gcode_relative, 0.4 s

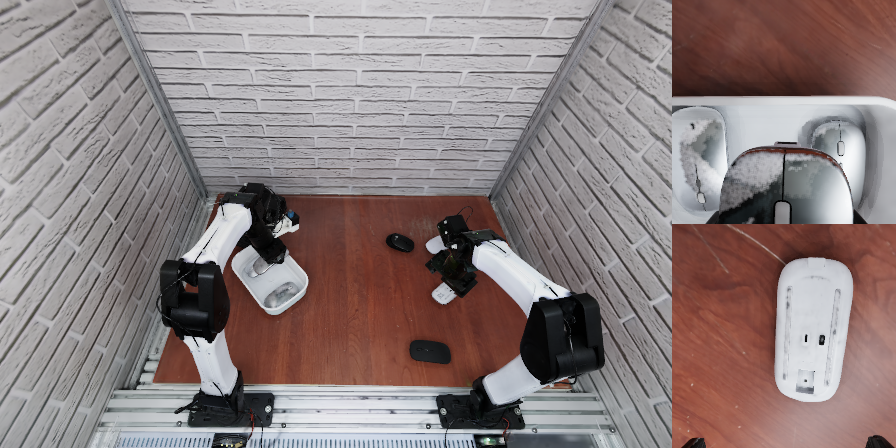R 312 -264 104, 17 -8 -98, -75 -65 -8, 78. L 374 234 137, 9 -20 -98, -74 -67 6, 56. Camera -118 60 881, 63 -1 -77, 0 -100 1

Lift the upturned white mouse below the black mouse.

T1 G91 G1 X0.1 Y-1.7 Z-0.5 A-0.5 B0.4 C-0.2 S78.3
T2 G91 G1 X3.2 Y9.3 Z-3.9 A3.3 B-1.3 C-0.9 S48.8
